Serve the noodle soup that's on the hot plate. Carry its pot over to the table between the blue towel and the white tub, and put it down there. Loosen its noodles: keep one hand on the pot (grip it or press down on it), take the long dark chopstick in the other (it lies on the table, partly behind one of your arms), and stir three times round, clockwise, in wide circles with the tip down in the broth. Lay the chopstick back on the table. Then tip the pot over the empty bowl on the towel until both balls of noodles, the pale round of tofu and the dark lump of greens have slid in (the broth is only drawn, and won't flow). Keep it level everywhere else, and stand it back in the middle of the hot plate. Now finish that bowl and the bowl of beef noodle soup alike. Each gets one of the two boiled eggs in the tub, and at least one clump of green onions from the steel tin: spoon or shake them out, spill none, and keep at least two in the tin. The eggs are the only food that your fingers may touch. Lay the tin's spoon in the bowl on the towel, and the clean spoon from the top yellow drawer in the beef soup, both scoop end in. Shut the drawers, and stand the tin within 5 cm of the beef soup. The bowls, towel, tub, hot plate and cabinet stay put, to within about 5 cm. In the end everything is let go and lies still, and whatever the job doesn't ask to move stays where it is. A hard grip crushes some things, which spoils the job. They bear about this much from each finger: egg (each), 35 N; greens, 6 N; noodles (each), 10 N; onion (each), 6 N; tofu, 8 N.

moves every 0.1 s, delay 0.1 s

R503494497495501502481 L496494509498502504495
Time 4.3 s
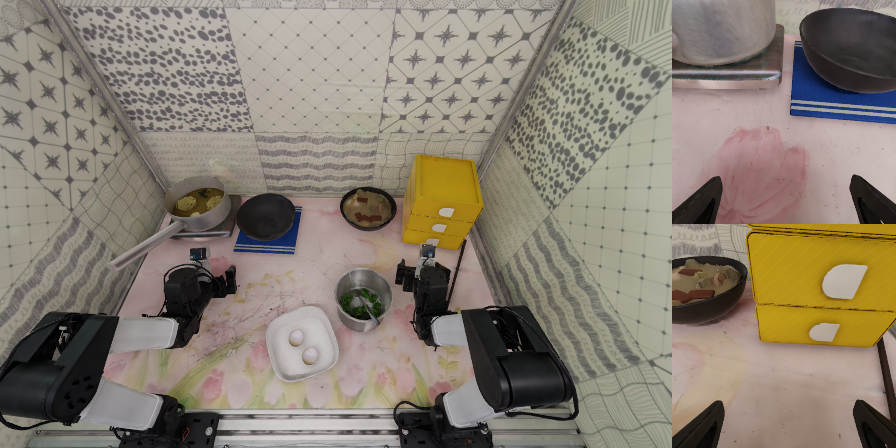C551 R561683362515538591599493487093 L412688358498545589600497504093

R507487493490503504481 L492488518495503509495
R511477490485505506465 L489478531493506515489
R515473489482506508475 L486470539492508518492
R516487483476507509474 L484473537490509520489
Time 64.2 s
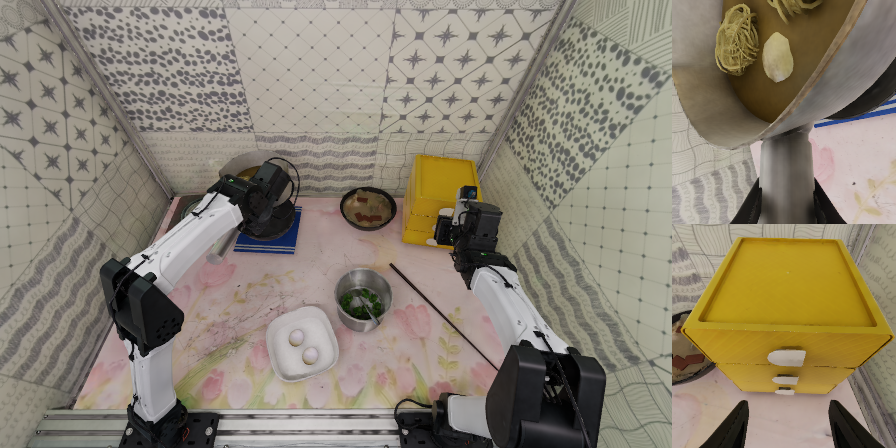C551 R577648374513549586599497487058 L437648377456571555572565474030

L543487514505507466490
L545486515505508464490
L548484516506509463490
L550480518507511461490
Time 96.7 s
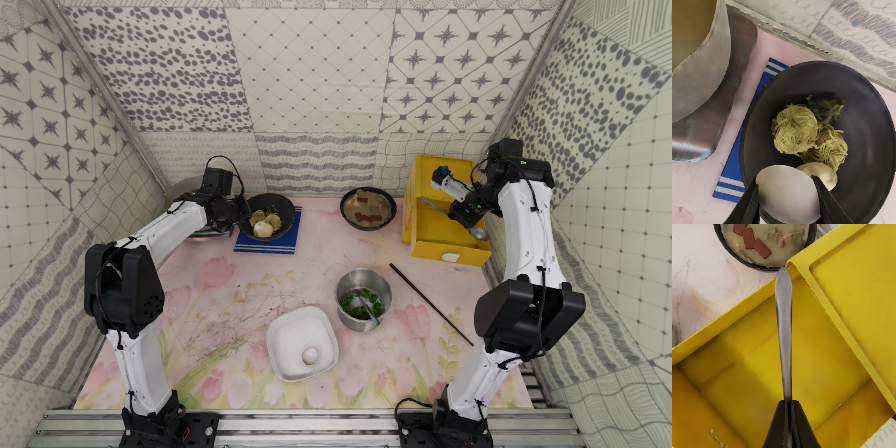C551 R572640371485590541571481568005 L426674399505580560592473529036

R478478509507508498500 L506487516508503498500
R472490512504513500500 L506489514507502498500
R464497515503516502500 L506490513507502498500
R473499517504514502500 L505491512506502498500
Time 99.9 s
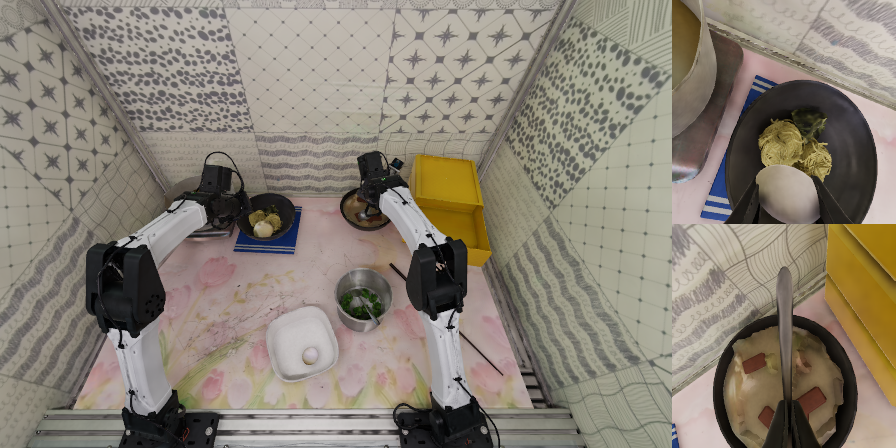C551 R534665413520573566582524449005 L427671403508575565592469524036

R510512519506508501500
R510512519506508500500
R509512519506508500500
R509510518505507500500
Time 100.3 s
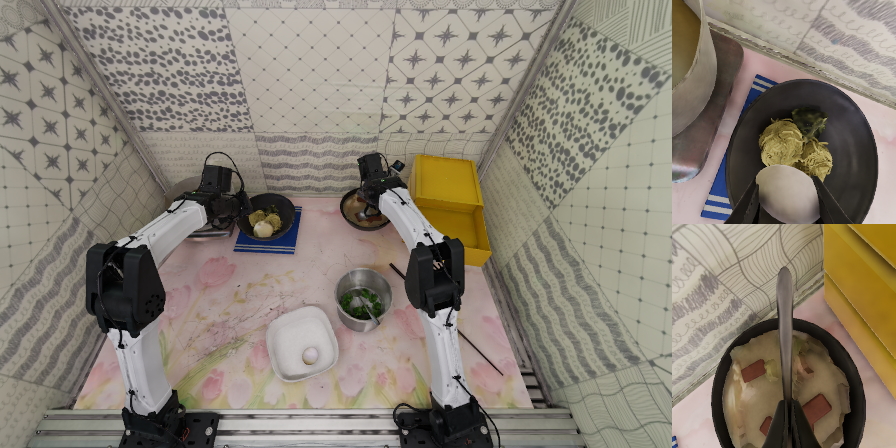C551 R535667415521572566579527446005 L427671403508576565592470524035

R508507516505505499500
R508506514504504499500
R508506513504504498500
R507506513504504498500
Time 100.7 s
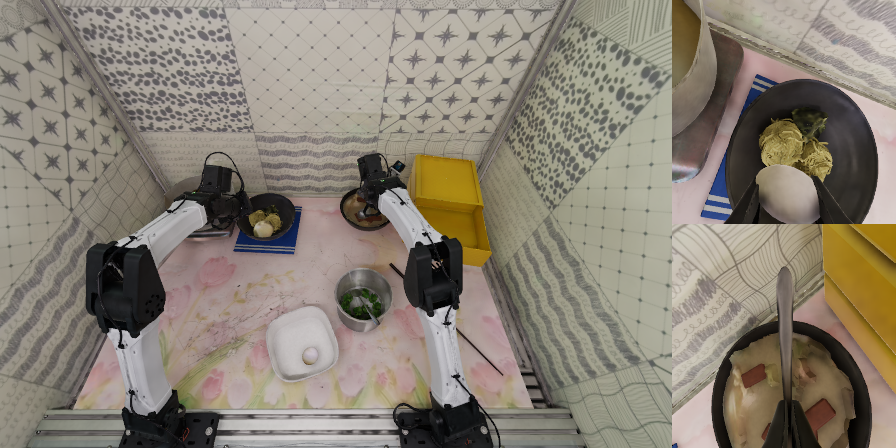C551 R535668416521572566578528444005 L427671403508576565592470524035

R507506512504504498500
R506506510503503498500
R505504507502502499500
R503500504
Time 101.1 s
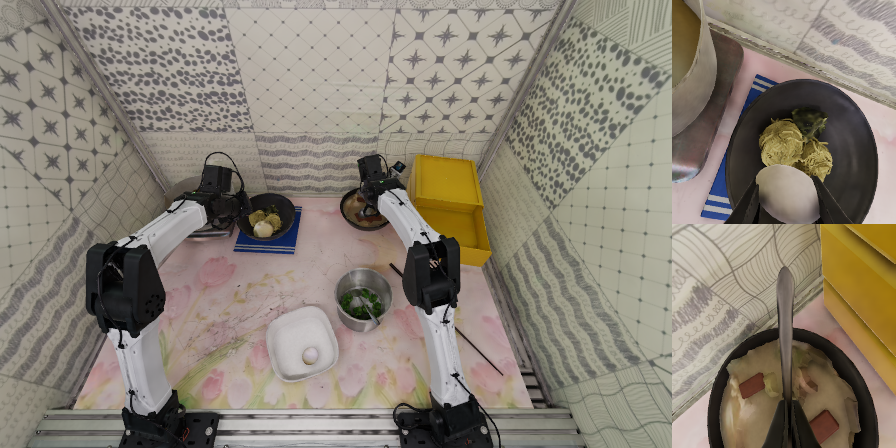C551 R536670418524570567577528443005 L427671403508576565592470524035

R500498502
R499497501
R499498500
hold
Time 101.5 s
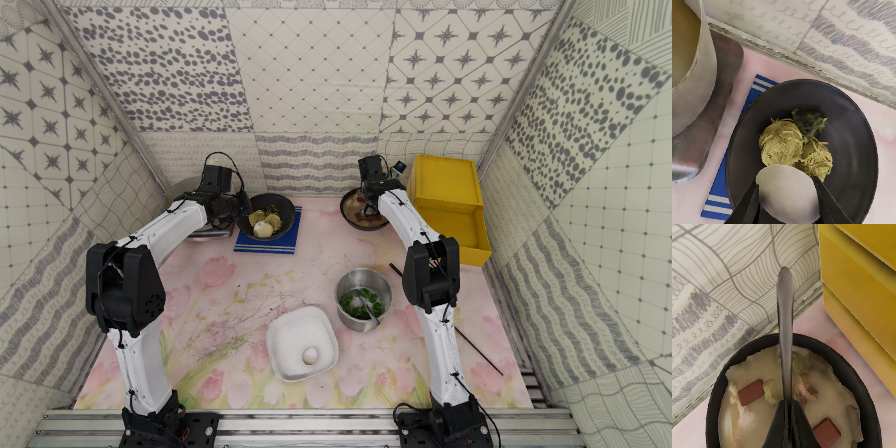C551 R537670419525569568577529443005 L427671403508576565592470524035

hold
R499501498
R499501498
R499501499
R499501499
R499501499
R499501499
R499510501 L502504513501503501500
R498517504 L504509525501507502500
R498526506 L505514538502510503500
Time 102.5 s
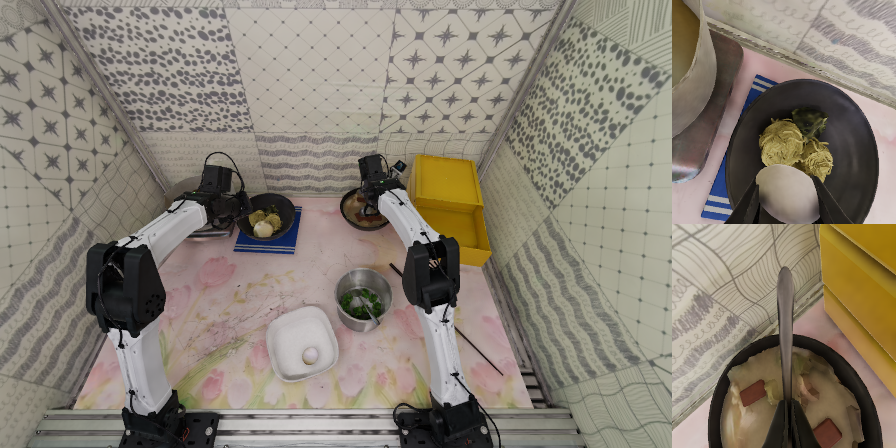C551 R537669419525569568577529443005 L428671404508576565593470523035

R497534507 L506517543503512504500
R498531505 L504512529502509503500
R499521503 L504512521501507502500
R499510502 L504512517501505501500
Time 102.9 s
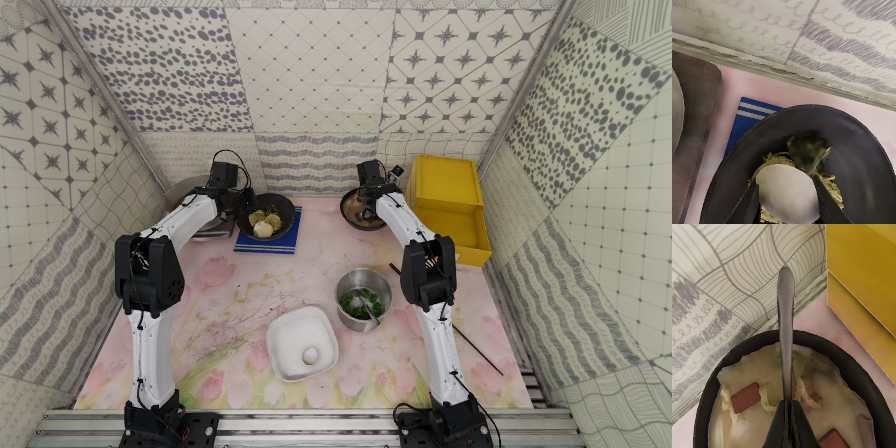C551 R537676421525569568577529443005 L429678415511575565595473515035

R499505502501500500514 L504513519502504500500
R499506501500500500511 L503519516
R500507500500500500514 L502514512
R500507499499500500507 L501504511503501499500
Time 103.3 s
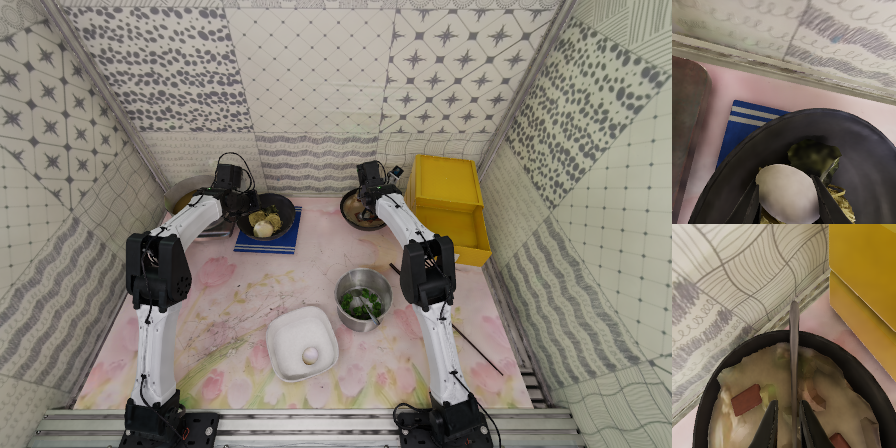C551 R536676422525568569577530443018 L430683418512576563596474512035

R500507499499500500505 L501496510504501499500
R500502500 L502495509504501499500
L501495509504501499500
R500502500 L501495509504501499507
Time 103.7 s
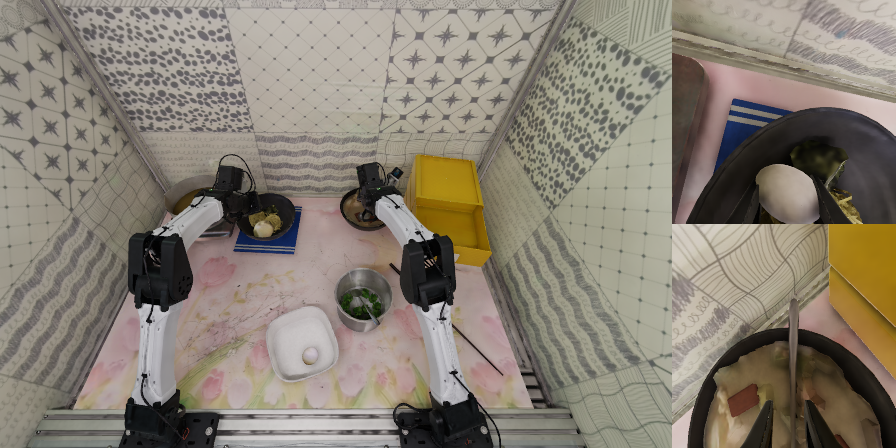C551 R536677421525569568577529443023 L430685418513576563596474512035

R497488495 L501496508503500499514
R493475489 L500497506502500500510
R493473489 L500499503501500500505
R489461483501500499500 L500502500500500500504
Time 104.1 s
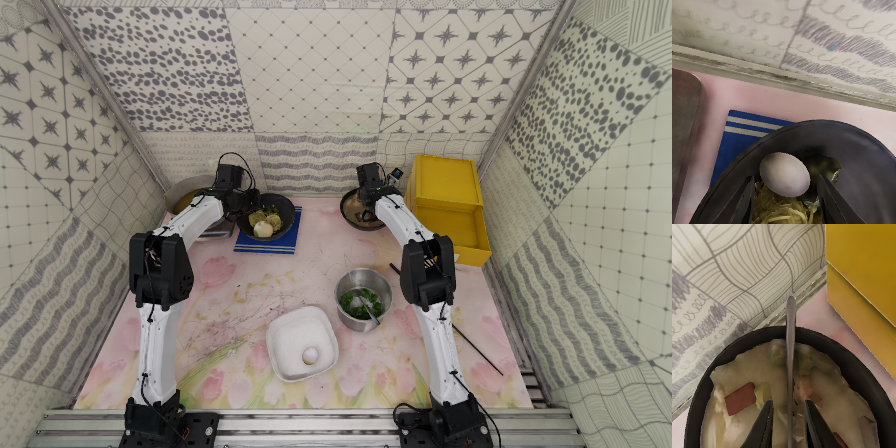C551 R536678420525570567576528442023 L430683420514574566596473510046

R484448478503499499500 L500505498
R482440473504498499500 L499505498
R480442466504498498495 L499498495
R481451461503498497495 L499491493
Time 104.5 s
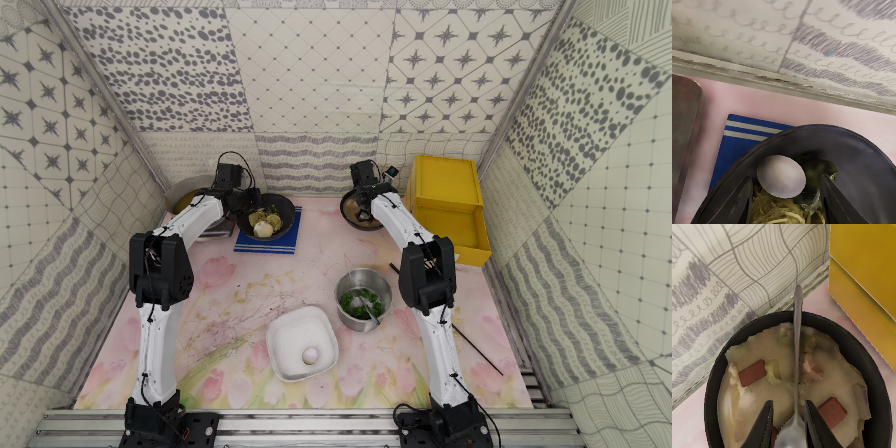C551 R532673416524571566578527443023 L430682421514573567596473510050

R481463458502498496494 L498484491
R481470457502497496494 L498474487500502501500
R483470457503497496494 L497462484502504502500
R485466459505497496494 L497451482505506502500
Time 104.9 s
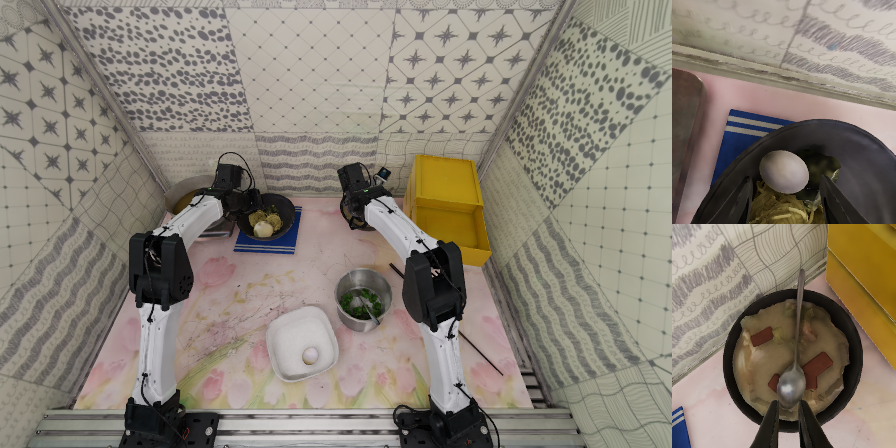C551 R524665402523571567582523447014 L430683420514574565596474510050

R489462460506496496495 L496442477508509503500
R494463459507496496500 L496440474510511503500
R497466457507495496500 L495443473512513504500
R503470457506495495500 L495448471513513504500
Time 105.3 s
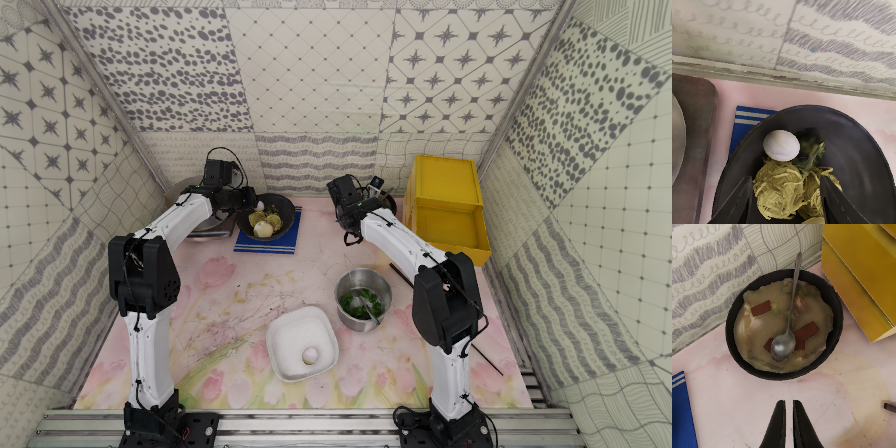C551 R519661389523570568586519452007 L428672413517572567597476501050

R506473458506494495500 L494452467514514504500
R509475459506493494500 L494454464514514504500
R512477459506493494500 L494455462515514504500
R514477459506492494500 L494455462515513503500
